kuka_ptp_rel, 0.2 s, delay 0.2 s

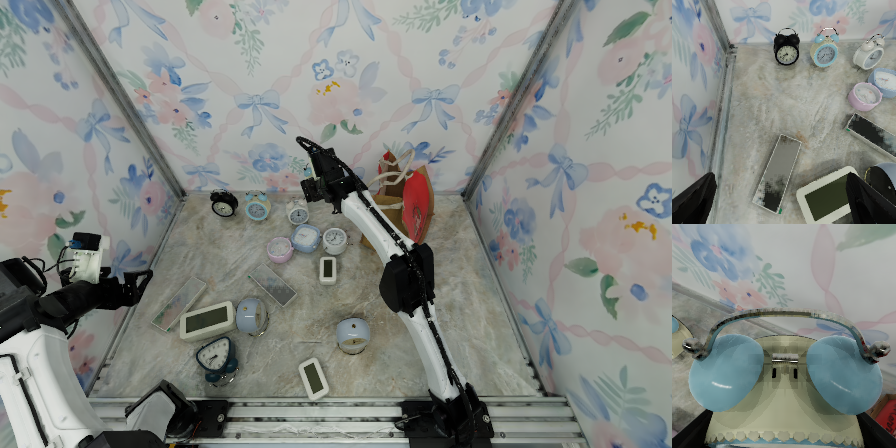R joints 30 142 145 -40 11 -1, 590 -1 209, 77 23 -60, 37 -92 13, 82. L joints 47 55 59 -54 39 36, 243 409 261, 80 -6 -60, -7 -100 0, 91. Camera -46 -48 796, 63 0 -78, 0 -100 0

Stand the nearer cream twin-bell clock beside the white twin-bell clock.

R: PTP_REL {A1 -0.48, A2 -0.47, A3 -4.50, A4 4.26, A5 0.01, A6 0.91}
R: GRIP(61.1)
L: GRIP(91.8)
